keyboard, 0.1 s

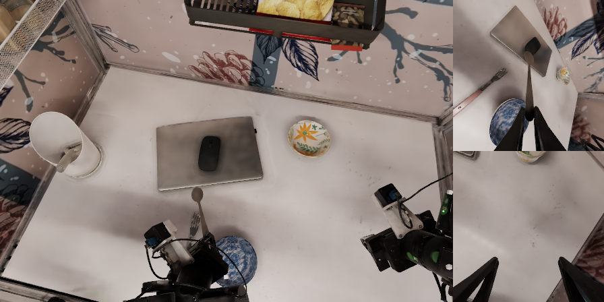R 337 606 99, -2 92 39, 91 -14 39, 86. L -40 592 80, 14 67 73, 69 -60 42, 12. Camera 758, 0 90 43, 100 0 0

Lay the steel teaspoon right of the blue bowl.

L> d10 f6 s9 i1 e2 j1 x12
